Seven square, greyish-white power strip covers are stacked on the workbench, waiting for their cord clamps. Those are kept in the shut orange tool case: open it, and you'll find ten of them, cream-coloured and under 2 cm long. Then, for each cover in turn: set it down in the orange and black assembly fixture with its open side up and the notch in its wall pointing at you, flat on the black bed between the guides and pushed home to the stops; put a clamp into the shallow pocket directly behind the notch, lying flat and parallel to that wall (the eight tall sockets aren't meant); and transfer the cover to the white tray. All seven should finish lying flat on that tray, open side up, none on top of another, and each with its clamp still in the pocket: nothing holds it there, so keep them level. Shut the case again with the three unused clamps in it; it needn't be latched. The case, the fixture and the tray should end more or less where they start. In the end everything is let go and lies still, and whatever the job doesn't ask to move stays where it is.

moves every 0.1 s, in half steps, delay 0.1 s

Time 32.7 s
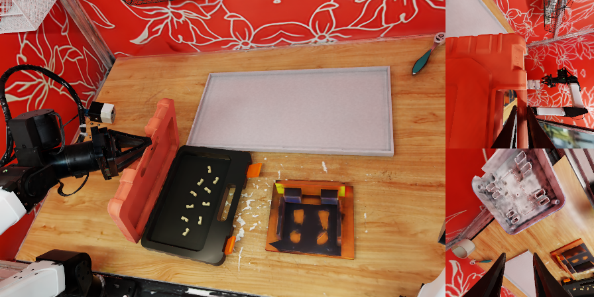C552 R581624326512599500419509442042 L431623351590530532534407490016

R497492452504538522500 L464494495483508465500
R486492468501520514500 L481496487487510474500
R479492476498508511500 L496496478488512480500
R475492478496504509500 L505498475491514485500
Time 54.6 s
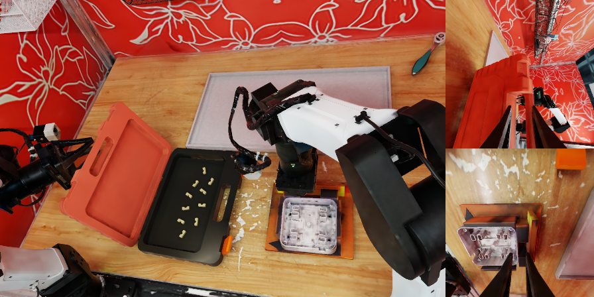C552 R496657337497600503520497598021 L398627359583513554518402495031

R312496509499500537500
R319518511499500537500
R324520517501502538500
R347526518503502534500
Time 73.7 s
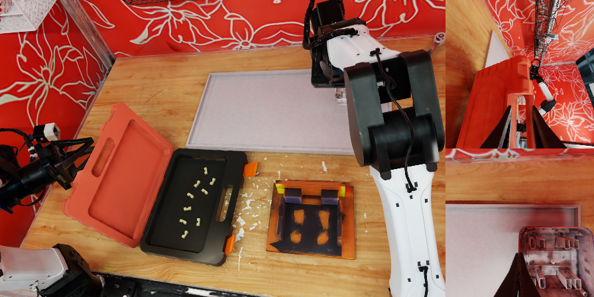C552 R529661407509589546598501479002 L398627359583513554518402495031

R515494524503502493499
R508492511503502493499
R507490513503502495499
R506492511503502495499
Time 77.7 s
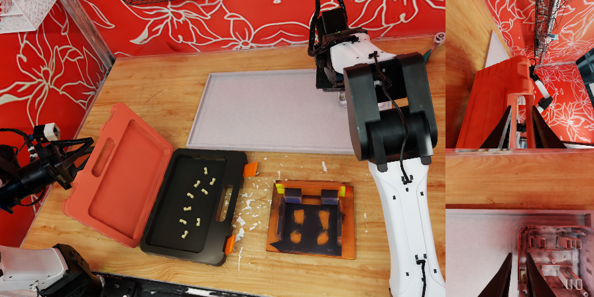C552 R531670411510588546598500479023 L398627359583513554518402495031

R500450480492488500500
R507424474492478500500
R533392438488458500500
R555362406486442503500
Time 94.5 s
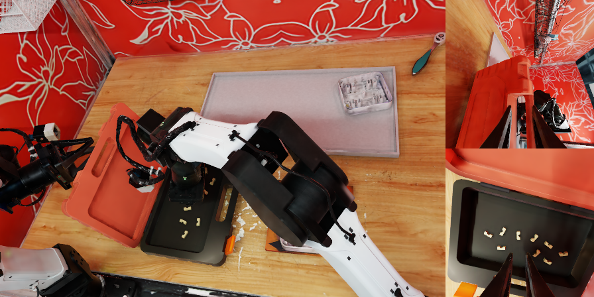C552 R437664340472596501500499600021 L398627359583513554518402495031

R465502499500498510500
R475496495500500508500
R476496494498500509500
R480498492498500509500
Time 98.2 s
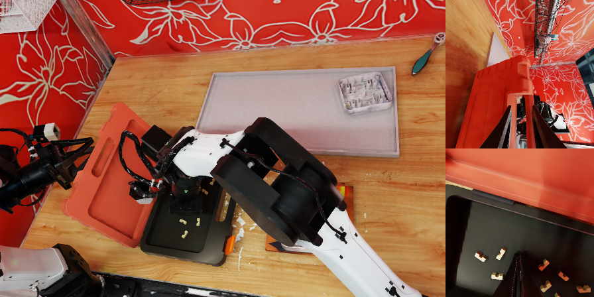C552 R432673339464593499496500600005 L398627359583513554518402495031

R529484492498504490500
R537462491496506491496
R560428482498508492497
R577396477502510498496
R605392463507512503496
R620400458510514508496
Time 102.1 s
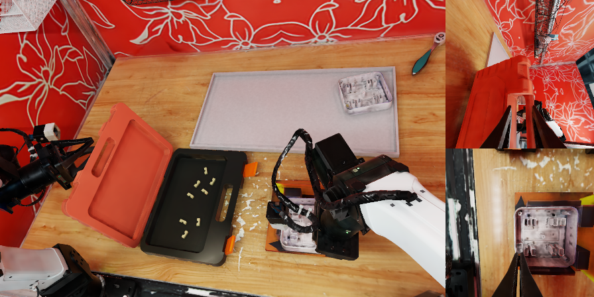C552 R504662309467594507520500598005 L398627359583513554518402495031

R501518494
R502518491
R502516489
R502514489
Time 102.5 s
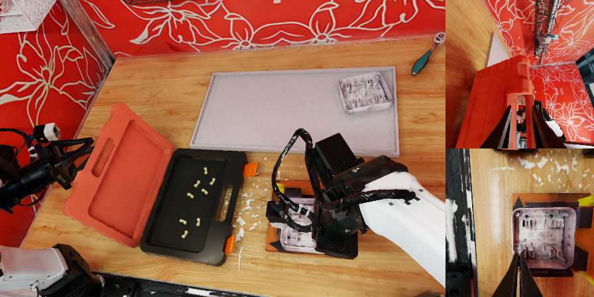C552 R504663310467594508520499598005 L398627359583513554518402495031

R504514489
R504514487
R502512489
R501506494
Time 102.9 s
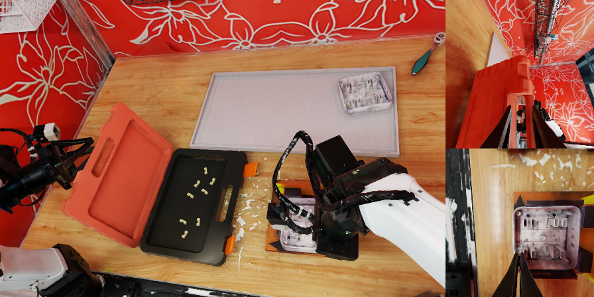C552 R504664309467594507520500598005 L398627359583513554518402495031

hold
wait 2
R500502500500500500514
R500502500500500500508
R502502498500500500505
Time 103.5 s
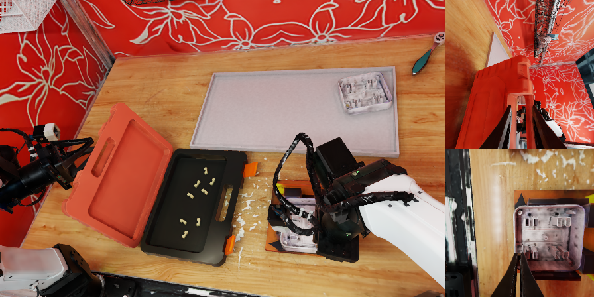C552 R504664309467594506520500598011 L398627359583513554518402495031

R501502496
R502496500500502498500
R501492504
R489490506502504500509
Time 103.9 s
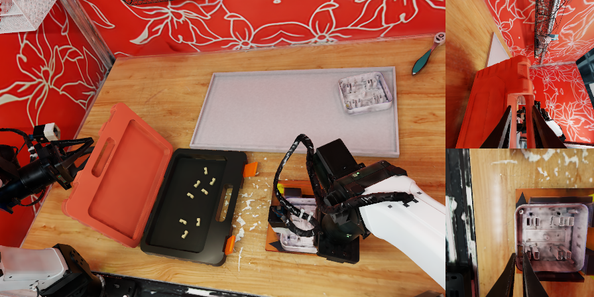C552 R504665309467594506520501598013 L398627359583513554518402495031

R478490504504506499509
R470490502504502499512
R471490500504500499507
R483490505
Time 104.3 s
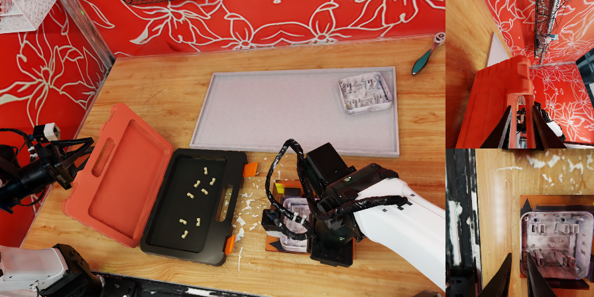C552 R501665307467594505518502598025 L398627359583513554518402495031

R492490512504504497500
R499490515505504497500
R499490515505504497500
R499490515506502499500
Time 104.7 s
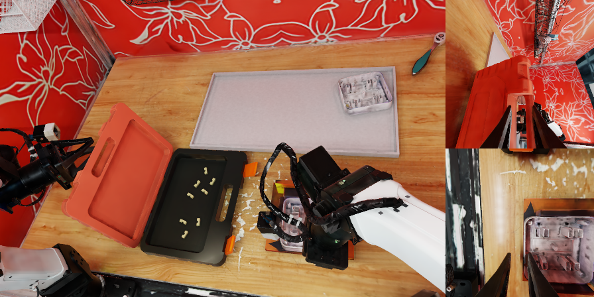C552 R499665306467594504519503598027 L398627359583513554518402495031

R499490515506502499500
R499490515506502499500
R500494510
R501496506
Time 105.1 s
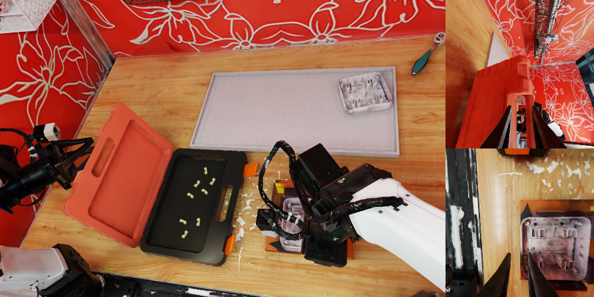C552 R499664308467594506520501598027 L398627359583513554518402495031

hold
hold
hold
R484494503506494521500
R469490506510488541500
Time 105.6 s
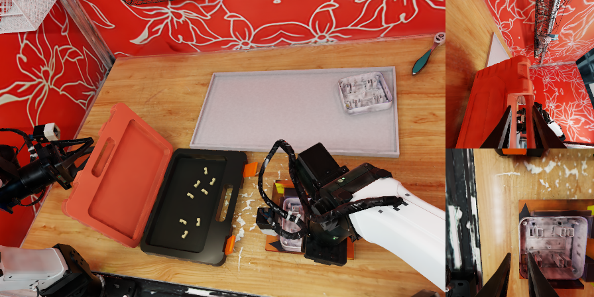C552 R499664308467594507520500598027 L398627359583513554518402495031

R468494504512488553500
R473502497511488557500
R478508492509490545500
R480510494507490533500
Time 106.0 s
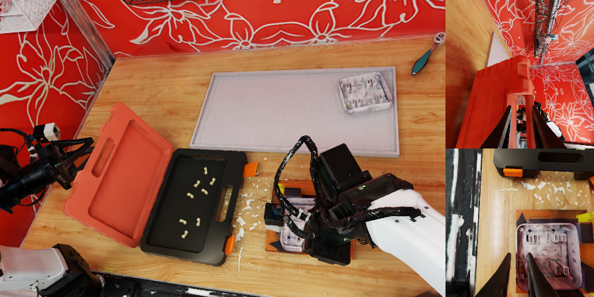C552 R497664310449585512520499598027 L398627359583513554518402495031

R484514493504492520500
R491524487498494511500
R497524486495496507500
R497518486495498505500
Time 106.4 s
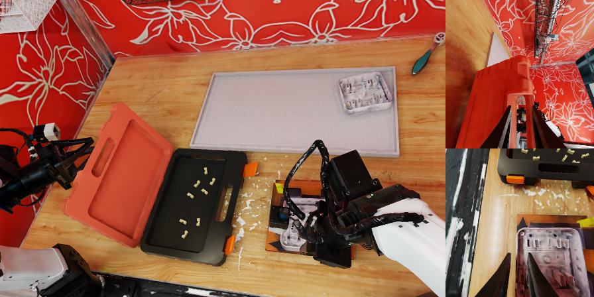C552 R496666310442581512518498598027 L398627359583513554518402495031

R498510488497498507500
R496508489497496507500
R497508486495496505500
R497508486495498505500
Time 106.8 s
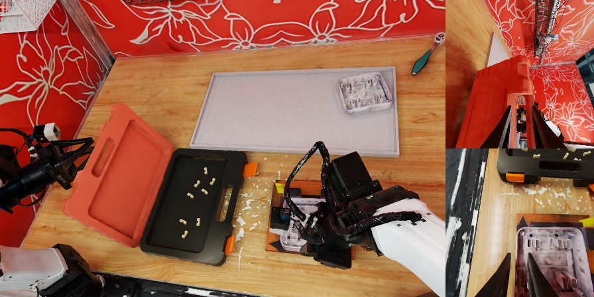C552 R496666310442580512518498598027 L398627359583513554518402495031

R497508486495498503500
R498506490
R499502496
hold
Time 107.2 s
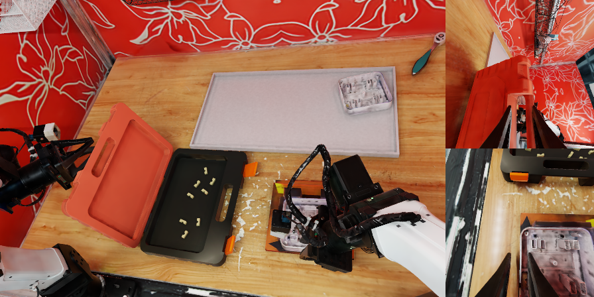C552 R496667308440580510517500599027 L398627359583513554518402495031

hold
hold
R500500500500500500483
R500500502500500500483
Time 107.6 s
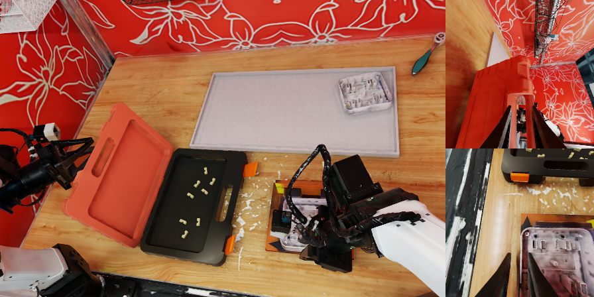C552 R496667308440579510517500599024 L398627359583513554518402495031

R502502500500500500481
R502502500500500500489
R501500496498500498500
R502498491
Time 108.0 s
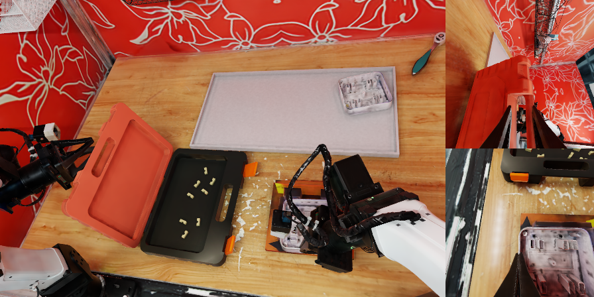C552 R496667308440579510517500599002 L398627359583513554518402495031

R502492487496502499500
R503486483493502497499
R502476477493502497499
R503468475493502497499
R502454477493502497499
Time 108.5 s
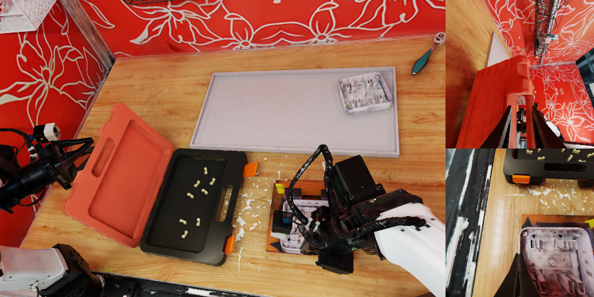C552 R496666307440579510517500599002 L398627359583513554518402495031

R500448482495502497499
R498444492
R500444500499504496499
R500450529501514496499
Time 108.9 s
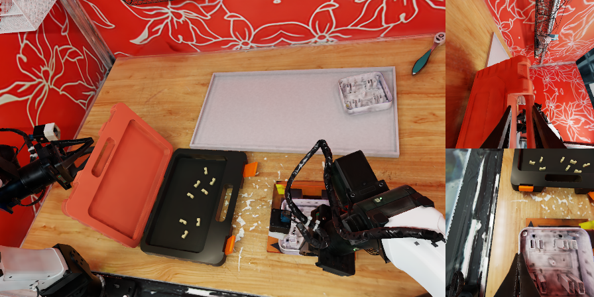C552 R495659305439579509517501599002 L398627359583513554518402495031

R500456553505524497499
R499464600506554499499
R499472639508580500499
R498474678510600500499
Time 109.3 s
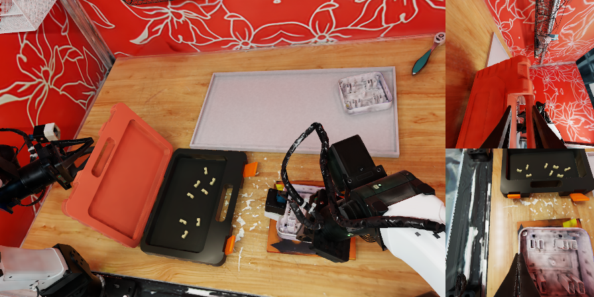C552 R495654311442580516530503595002 L398627359583513554518402495031

R497470702513612502499
R504466717515616501499
R511466722516620501499
R522470716516620499499
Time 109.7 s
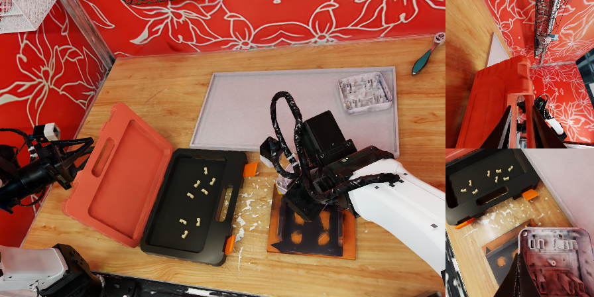C552 R494656336458583537570504571002 L398627359583513554518402495031

R525472707516618497499
R532472702516616497499
R537472697515614495499
R538474684515604495499
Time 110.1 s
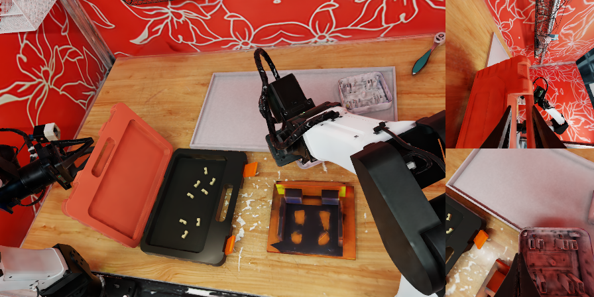C552 R496657366486584552597501526002 L398627359583513554518402495031

R539480668513596493499
R537488635509568494499
R532494610505544495499
R538502588503526493499
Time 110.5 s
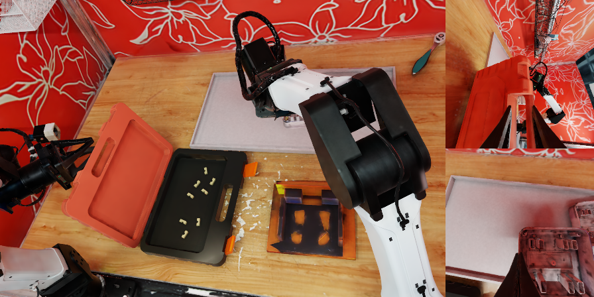C552 R496656393506582557599501488002 L398627359583513554518402495031

R536506587502516491499
R532510588502510491499
R527514586502508491499
R524510579505506493499
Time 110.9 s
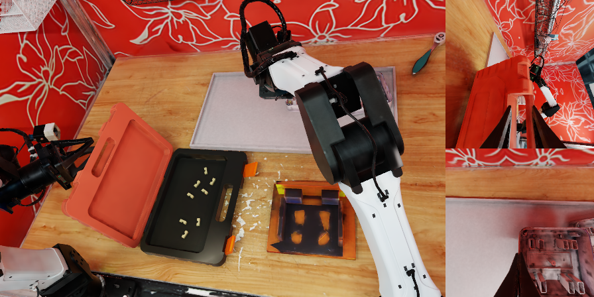C552 R500659407510582556598501481002 L398627359583513554518402495031

R520502569507506495499
R515496544507504495499
R509490525507504493499
R506488511505504493499
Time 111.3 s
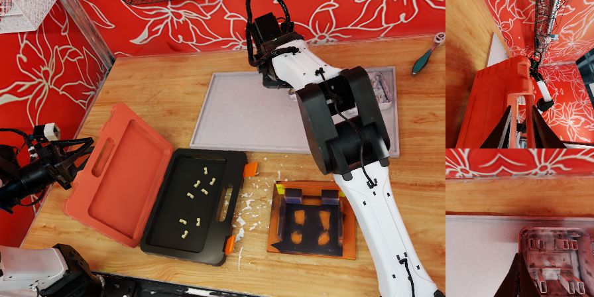C552 R502662417511582557598501479002 L398627359583513554518402495031

R506486511505504493499
R507486513507504495499
R506488511507504495499
R506492509505504495499
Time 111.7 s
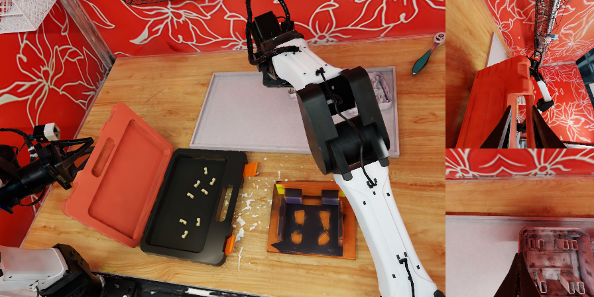C552 R502661417511582557598501479002 L398627359583513554518402495031

R506492509505504495499
R506494509505502497499
R505496505
R501498504
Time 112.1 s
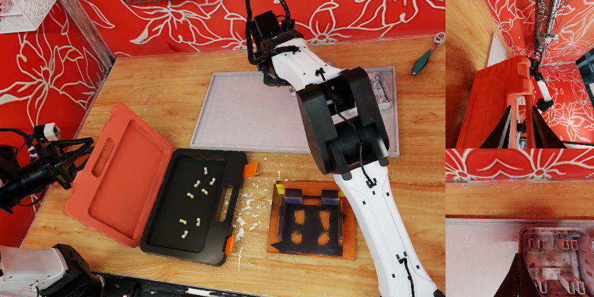C552 R503660418514580558598499478002 L398627359583513554518402495031

hold
hold
hold
hold
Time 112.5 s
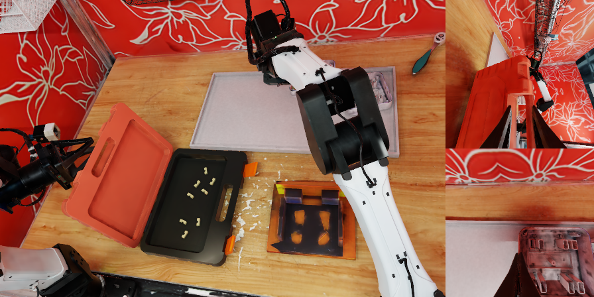C552 R503660419514579559597499478002 L398627359583513554518402495031

R501502496
hold
hold
R498492500
